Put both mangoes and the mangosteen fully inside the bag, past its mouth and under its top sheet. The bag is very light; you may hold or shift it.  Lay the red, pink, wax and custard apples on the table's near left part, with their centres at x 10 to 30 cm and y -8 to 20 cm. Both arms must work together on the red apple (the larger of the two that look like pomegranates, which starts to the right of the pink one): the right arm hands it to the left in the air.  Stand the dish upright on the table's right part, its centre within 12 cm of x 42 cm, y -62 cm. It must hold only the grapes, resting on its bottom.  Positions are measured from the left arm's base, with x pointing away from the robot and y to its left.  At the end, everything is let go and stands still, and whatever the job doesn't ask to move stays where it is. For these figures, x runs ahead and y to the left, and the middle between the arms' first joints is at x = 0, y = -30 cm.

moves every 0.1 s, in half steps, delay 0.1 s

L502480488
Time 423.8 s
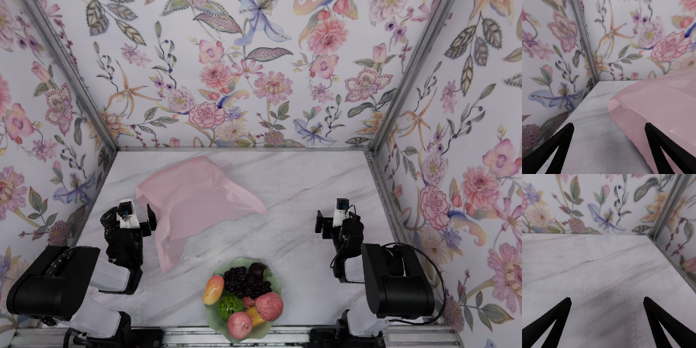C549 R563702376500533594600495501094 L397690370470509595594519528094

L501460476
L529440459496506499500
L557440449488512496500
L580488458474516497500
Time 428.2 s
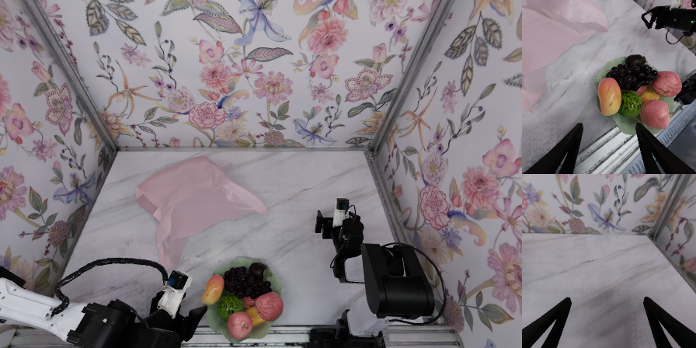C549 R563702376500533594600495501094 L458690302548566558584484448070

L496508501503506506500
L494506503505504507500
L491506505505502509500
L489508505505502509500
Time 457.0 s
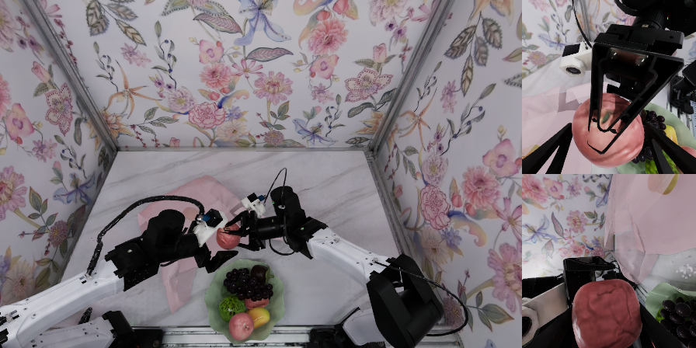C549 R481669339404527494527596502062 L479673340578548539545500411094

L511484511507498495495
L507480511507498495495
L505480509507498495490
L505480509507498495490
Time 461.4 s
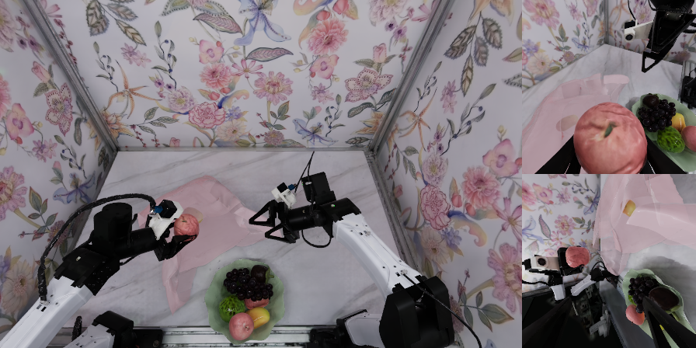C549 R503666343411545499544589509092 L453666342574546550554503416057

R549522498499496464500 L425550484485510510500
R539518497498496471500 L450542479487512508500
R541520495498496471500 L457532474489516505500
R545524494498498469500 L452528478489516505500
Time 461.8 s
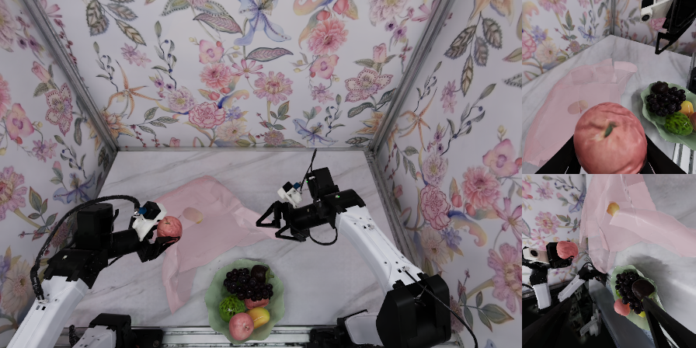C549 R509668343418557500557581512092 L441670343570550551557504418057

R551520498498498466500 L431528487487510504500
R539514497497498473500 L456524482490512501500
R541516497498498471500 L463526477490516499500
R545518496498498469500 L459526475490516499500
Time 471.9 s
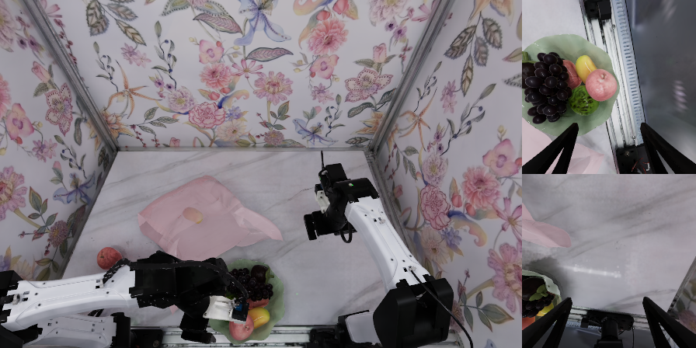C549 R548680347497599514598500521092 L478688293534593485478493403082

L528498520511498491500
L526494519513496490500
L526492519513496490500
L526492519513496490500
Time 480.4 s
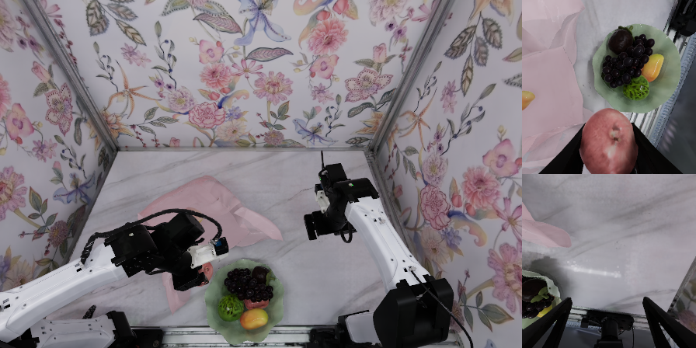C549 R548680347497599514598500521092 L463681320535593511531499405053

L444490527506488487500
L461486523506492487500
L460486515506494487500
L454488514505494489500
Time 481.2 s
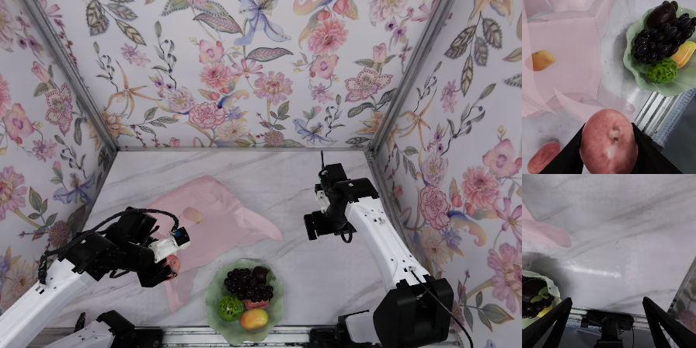C549 R548680347497599514598500521092 L440682324535592520551499414053

L436492508507492489500
L457490505507500491500
L459488503507502491500
L453490504509502491500
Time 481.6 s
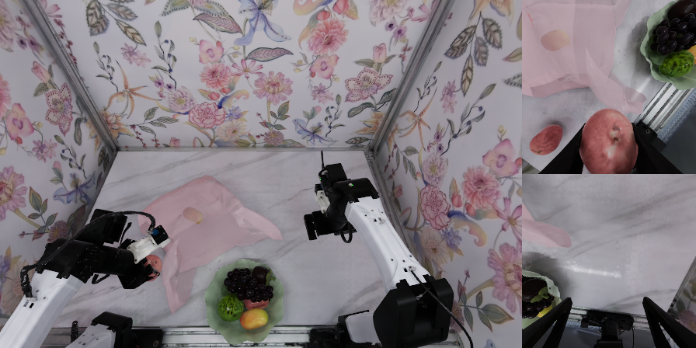C549 R548680347497599514598500521092 L428682323533591524560499420053

L434492508509496491500
L457490507511504491500
L461494507513506492500
L454500510513504492500
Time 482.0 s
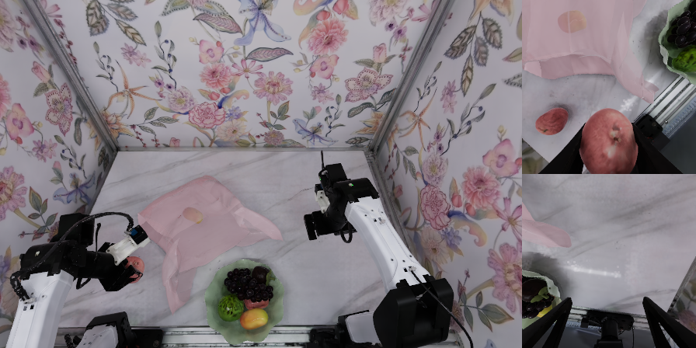C549 R548680347497599514598500521092 L416683322531591528568499427053

L434506514513496492500
L454504516511502493500
L463518519515504494500
L463532521517500496500
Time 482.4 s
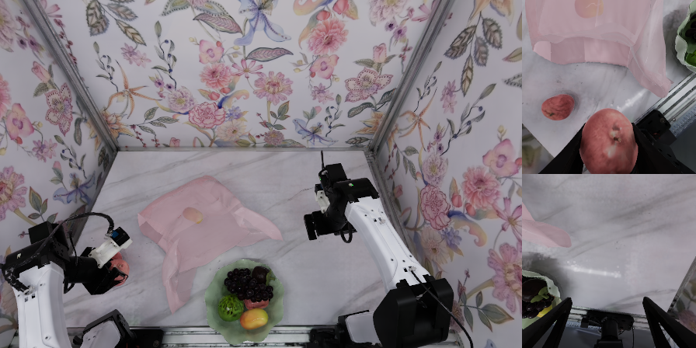C549 R548680347497599514598500521092 L406686321530591530575497433053

L446546525517490496500
L456530531518494498500
L463538538520494501500
L469548538522492503500
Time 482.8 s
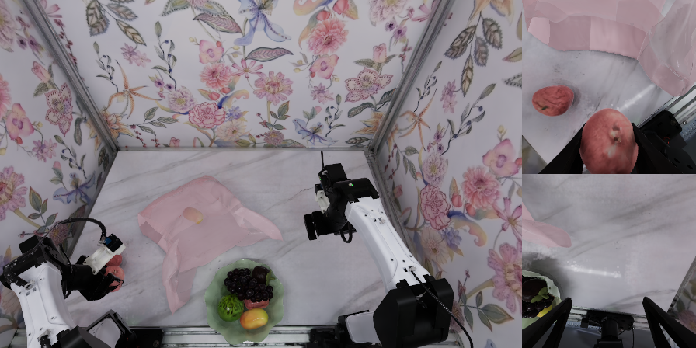C549 R548680347497599514598500521092 L399694320530590531579495439053

L469560536520488503500
L469544538520490503500
L469534540520490505500
L471528541520490503500
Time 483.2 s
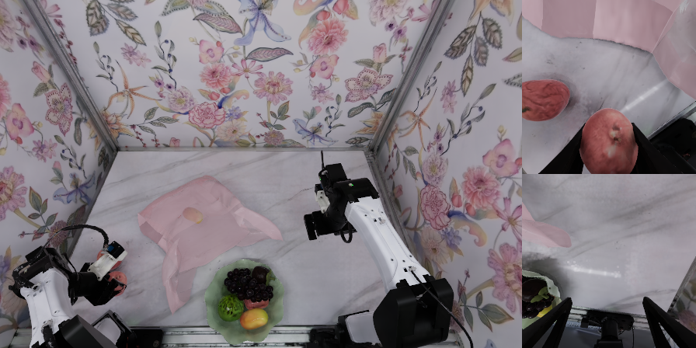C549 R548680347497599514598500521092 L397705320528590534582495443053

L477528537518490502500
L479522536518492500500
L482510534518494502500
L484506532516496500500
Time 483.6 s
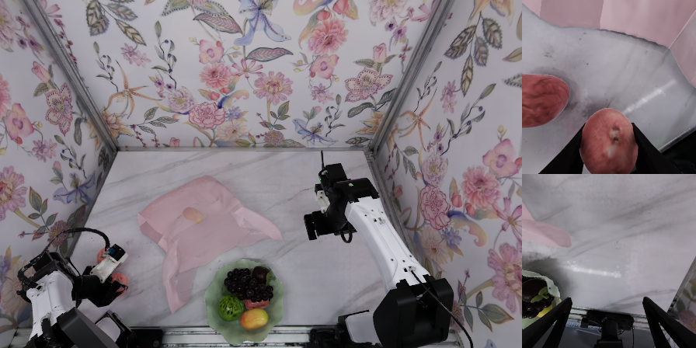C549 R548680347497599514598500521092 L395711321526590536584497446053

L488504531516498500500
L490506529514498500500
L492508527514498500500
L490506527514498500500
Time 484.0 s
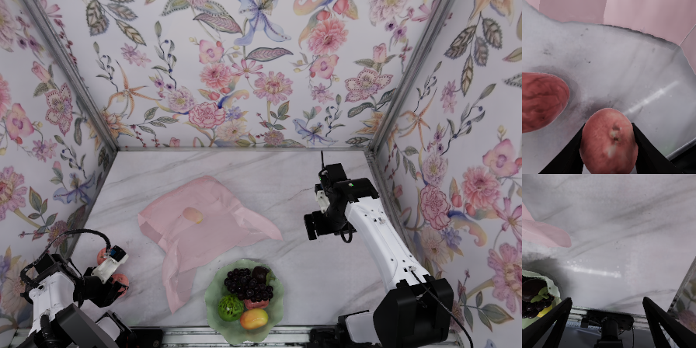C549 R548680347497599514598500521092 L394714322525589537585498447053

L491506525514498498500
L493500525512500498500
L495496524512500498500
L495494524512500500522
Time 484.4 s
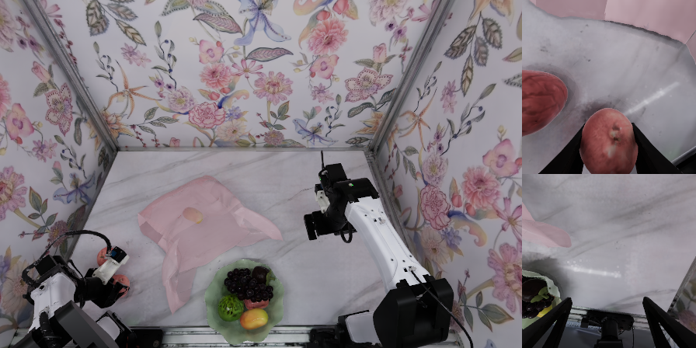C549 R548680347497599514598500521092 L394716322525589537585498448053

L495494524512500500522
L495492524512500500513
L493492521512500498500
L495492520510500497500
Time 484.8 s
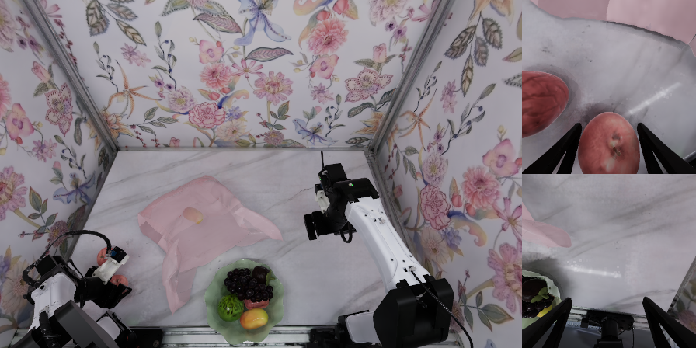C549 R548680347497599514598500521092 L394716323525589539585499448074

L498492514508500499500
L497492510
L497494506
L498496504
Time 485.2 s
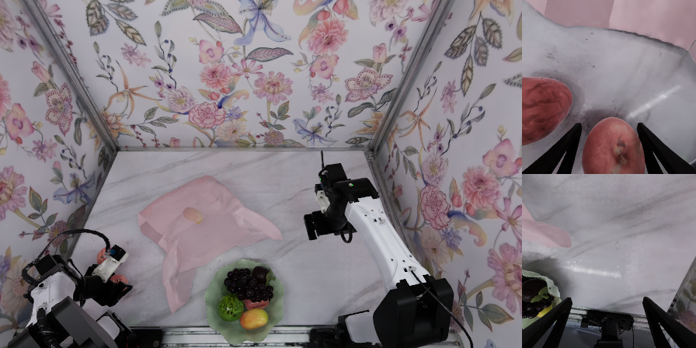C549 R548680347497599514598500521092 L394716324526587541585499448074

L498496502
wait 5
L494474497
L493452491
L498412486498504500500
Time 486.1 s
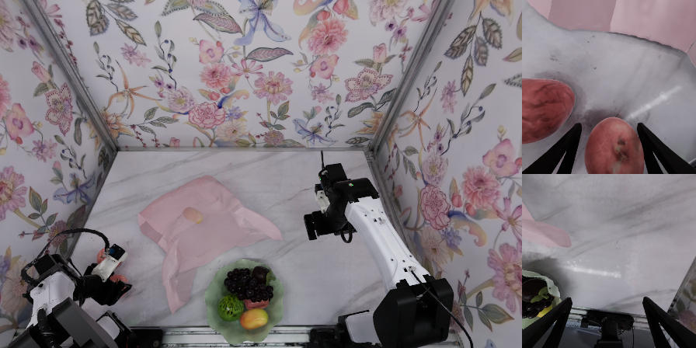C549 R548680347497599514598500521092 L393713325526587542586500448074

L509390479496510499500
L535378476492518497500
L556380473489522495500
L592402477487526492500
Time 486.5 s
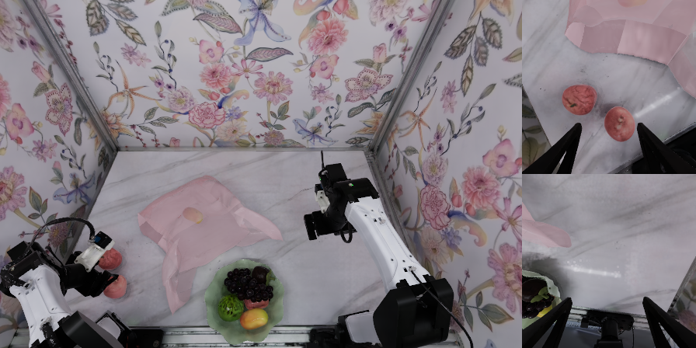C549 R548680347497599514598500521092 L391693326522586545584507446074

L615420483483526492500
L617458487483518494500
L596484492482506496500
L576502502484496500500
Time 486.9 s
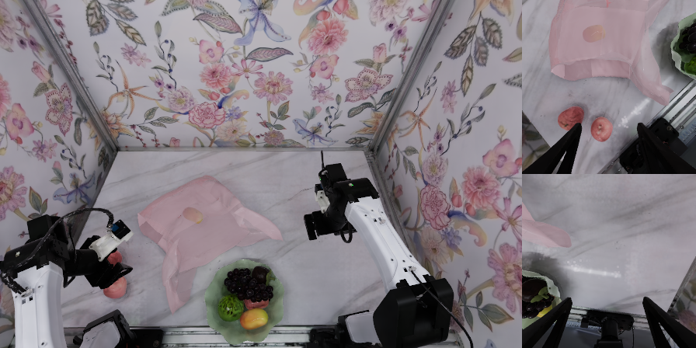C549 R548680347497599514598500521092 L410679326533586538570505429074

L539506509486488502500
L536506521493488505500
L541504529497488508500
L564502532499498508500
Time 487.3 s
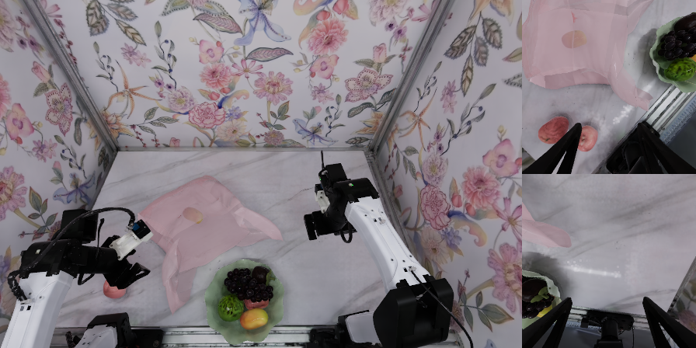C549 R548680347497599514598500521092 L422679325536588530566498425074

L542502534501492506500
L542498536505488507500
L550494533507490507500
L573494528507500507500
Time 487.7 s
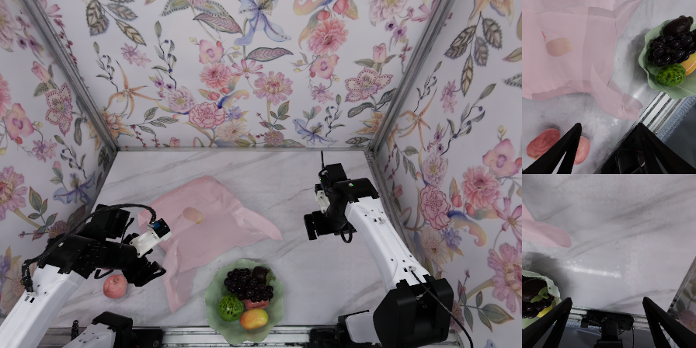C549 R548680347497599514598500521092 L433680326537590525563496422074

L549494530507494505500
L549494524509494505505
L555492513511496505505
L574488501512504504500
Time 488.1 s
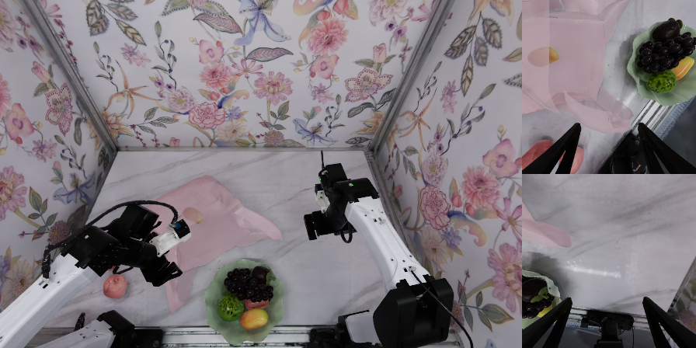C549 R548680347497599514598500521092 L444681326535591520558495419077

L553488511512498502500
L546492502510496501505
L548492486510498501505
L561490467510506501500
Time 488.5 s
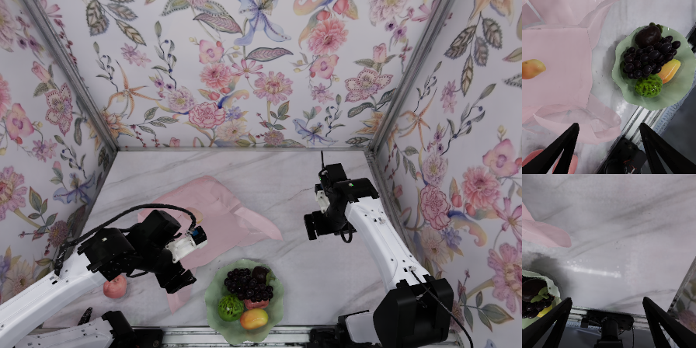C549 R548680347497599514598500521092 L453681321535592518553496415082

L546490484510500501500
L535494480510496501505
L532496472510496501505
L539498451510502501500
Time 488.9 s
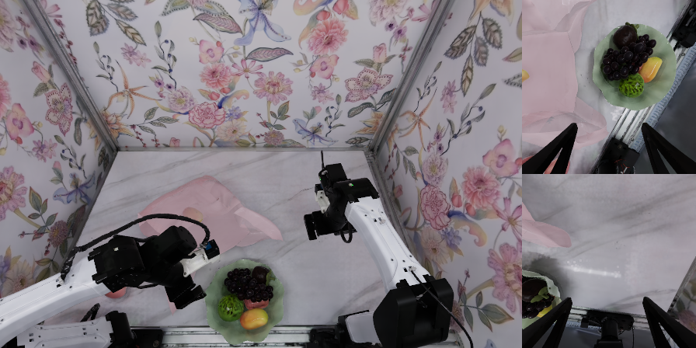C549 R548680347497599514598500521092 L461681313535592515547496412086

L528498469510498499500
L524516485508496499500
L523530497508496499500
L527544495510500501500
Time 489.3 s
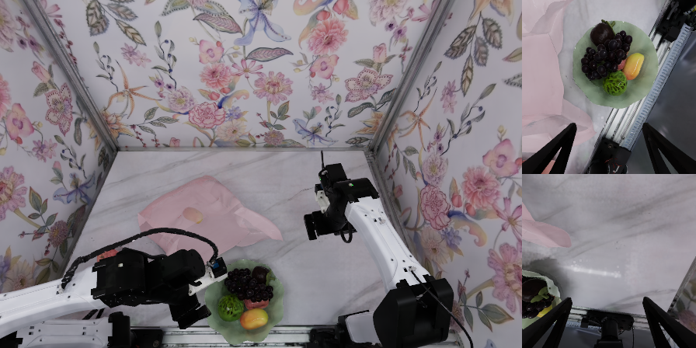C549 R548680347497599514598500521092 L466681304536592513542496409087

L523550493508502503500
L520540501510500501500
L519532510510500499500
L516530514510500499500
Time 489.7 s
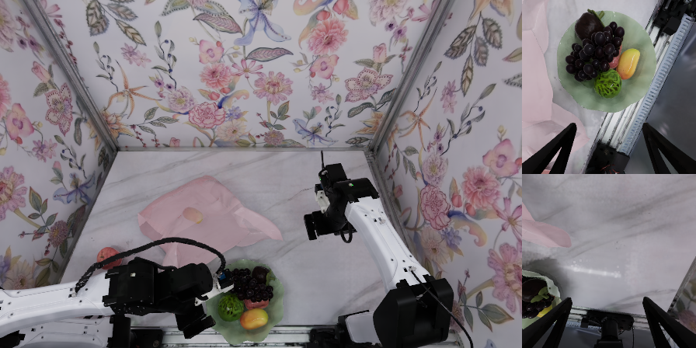C549 R548680347497599514598500521092 L468687300536593511539496408087

L512532518510498499500
L510532517510500501500
L508528515510500501500
L510528515510500501500
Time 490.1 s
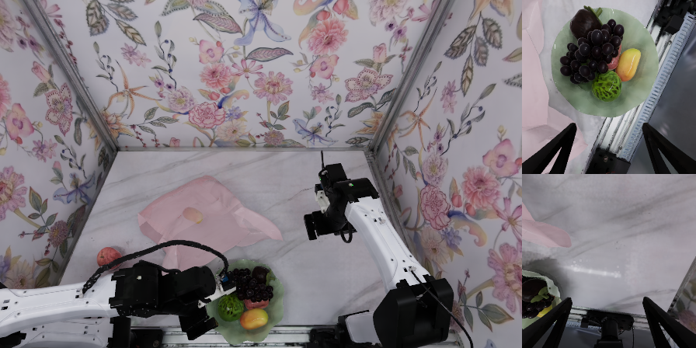C549 R548680347497599514598500521092 L469690301536593511538496408087

L508528515510502501500
L504524515510502501500
L504518515510502501500
L502514514510502501500
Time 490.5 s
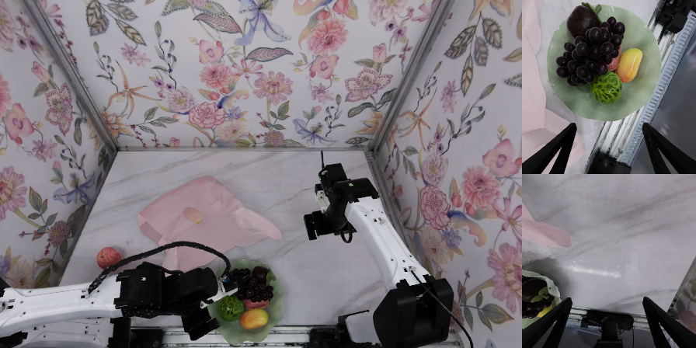C549 R548680347497599514598500521092 L470692301536593511538496408087

L502512514510500501500
L500514514508500501500
L500514514508500503500
L498510512508500503500
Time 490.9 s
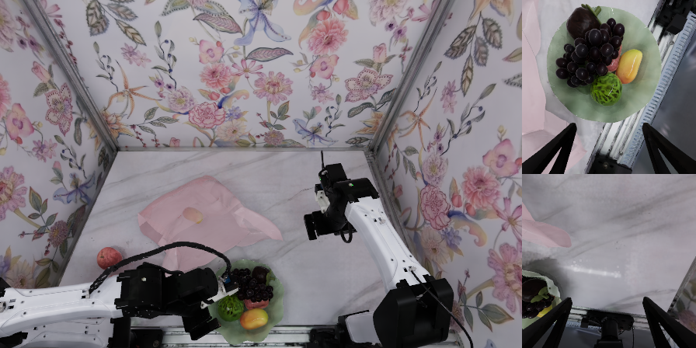C549 R548680347497599514598500521092 L471693301537592511538496407087

L501506510508500501500
L501502506
L499502504
hold
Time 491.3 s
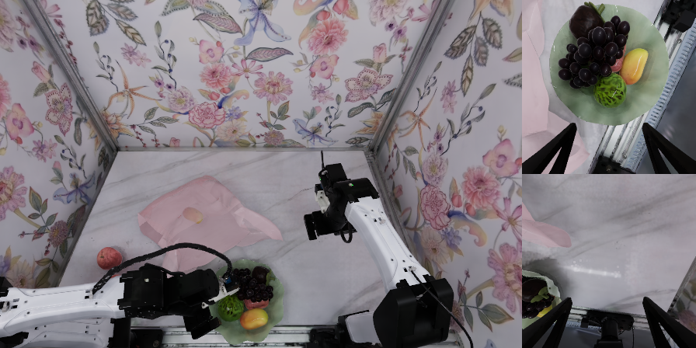C549 R548680347497599514598500521092 L471694302536592514538500407087

hold
hold
hold
L508512499498494500500
L516524502498488500500
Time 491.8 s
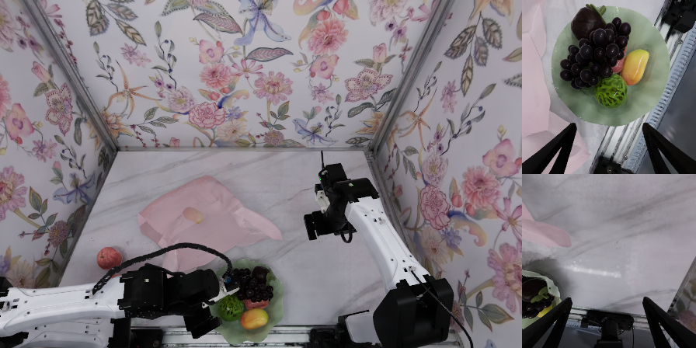C549 R548680347497599514598500521092 L471694303536592515538500407087

L530548506498480500500
L537558511498476500500
L537554511498476498500
L536540515501480494500
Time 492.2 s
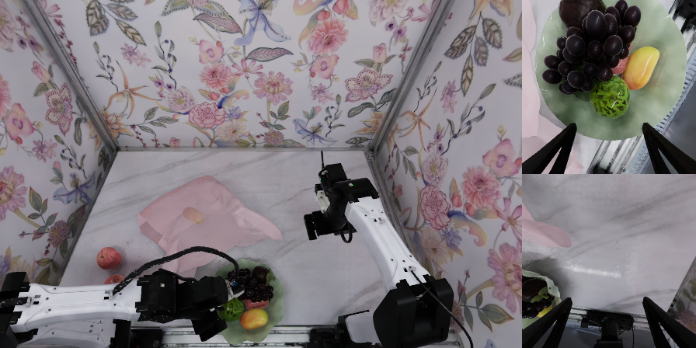C549 R548680347497599514598500521092 L473702303532593516543501410087

L532530514501486492500
L526526513501490492500
L521524511501492494500
L513516510501492496500
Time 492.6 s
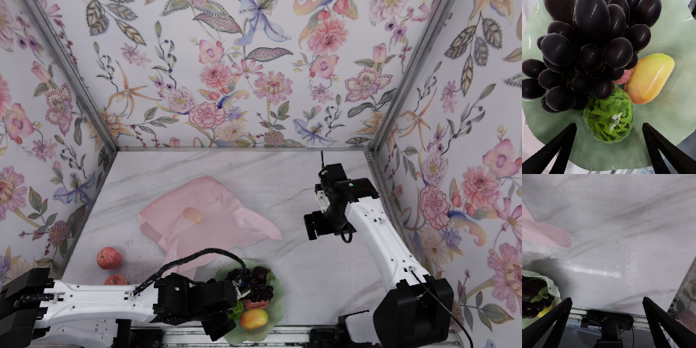C549 R548680347497599514598500521092 L477708304532593518547501412087

L511512509499494496500
L509514509498494498500
L509518507
L507522507
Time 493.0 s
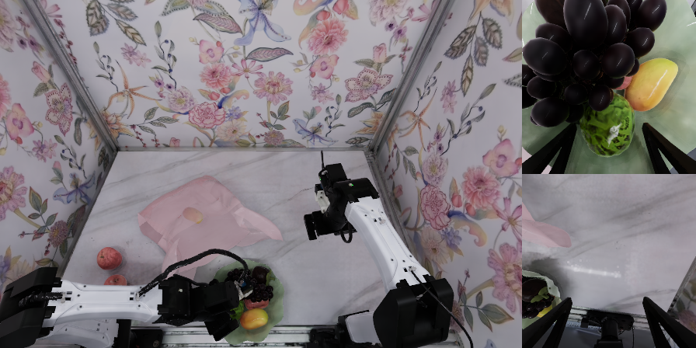C549 R548680347497599514598500521092 L479710304534592519548501412087

L507520507
L505514507
L503508506498496498495
L501504506498496500495
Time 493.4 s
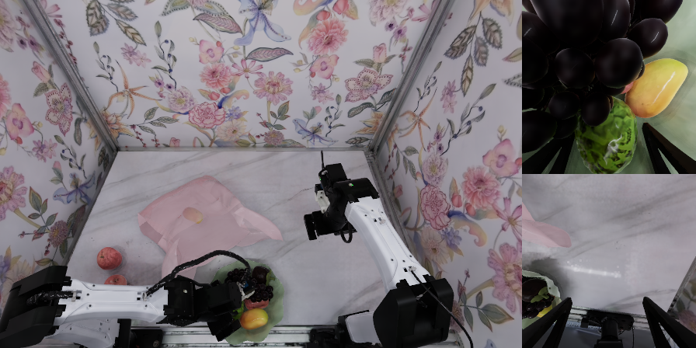C549 R548680347497599514598500521092 L480712305533592519548501412087

L499504506498496500490
L499504504498496500490
L499502504498496500490
L500502502498496500490
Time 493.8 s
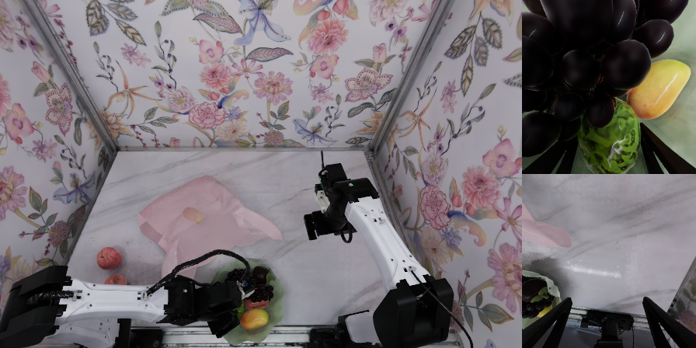C549 R548680347497599514598500521092 L480712305534592519549501413074

L500502500498498500490
L502502500498498500490
L500502500498498500490
L500502500500498500490
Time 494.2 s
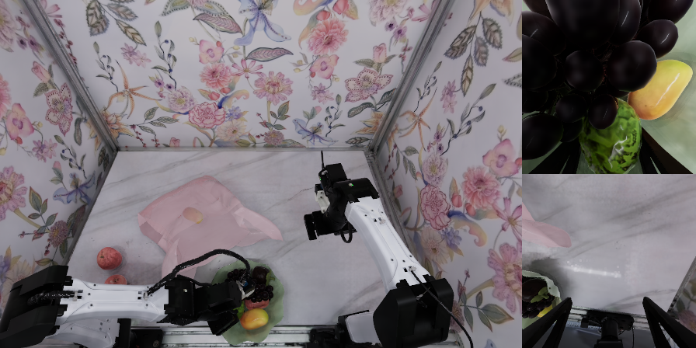C549 R548680347497599514598500521092 L480713305533592519549500413064

L500500500500498500495
L500500500500500500495
L500500500500500500495
L500500500500500500505
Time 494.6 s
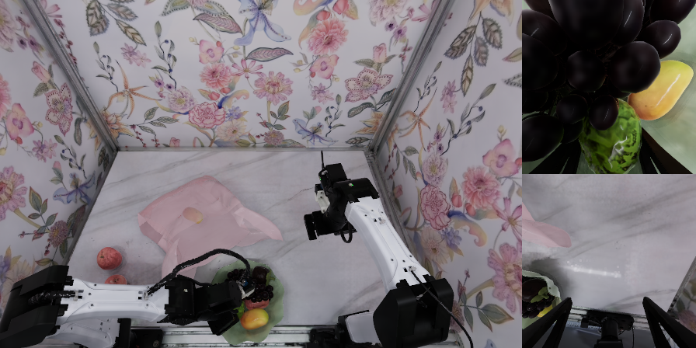C549 R548680347497599514598500521092 L480713305533592519550500413064

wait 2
L501476496
L501450492
L501422490
L501396492
L505380491503502494500
L503408492503502494500
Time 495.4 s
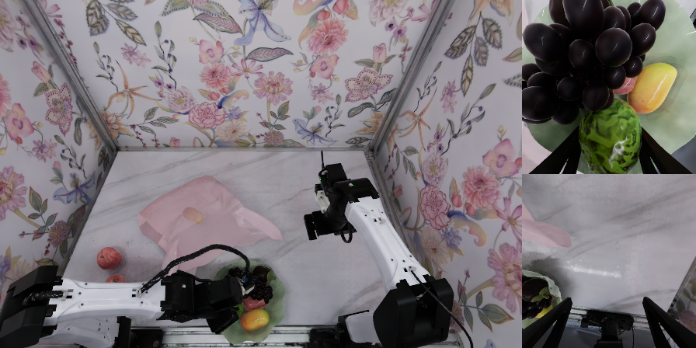C549 R548680347497599514598500521092 L480705305532593518551500414064

L495414491
L489416495
L489398493504502499500
L491410493504502497500
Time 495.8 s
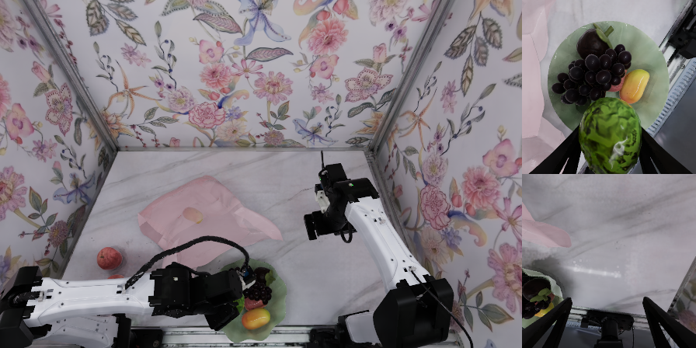C549 R548680347497599514598500521092 L481693304533593518551499414064

L483410494
L476410497
L476396497504502501500
L480416497
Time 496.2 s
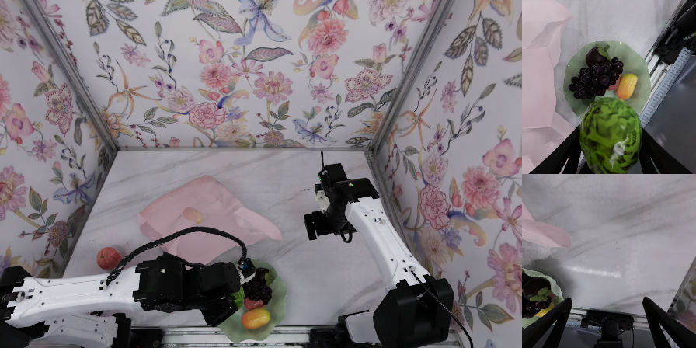C549 R548680347497599514598500521092 L481680304535592519550498414064

L456434511
L434446524504502502500
L421436532
L443440519504508497500
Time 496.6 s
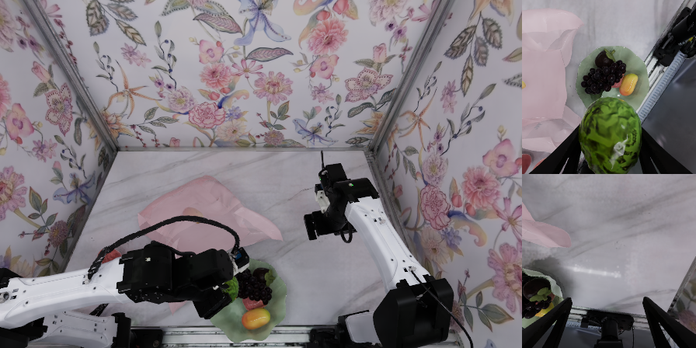C549 R548680347497599514598500521092 L476672307534592520553499415064

L443456517504512497500
L435480522502514498500
L421490534502512498500
L435496520502512500500
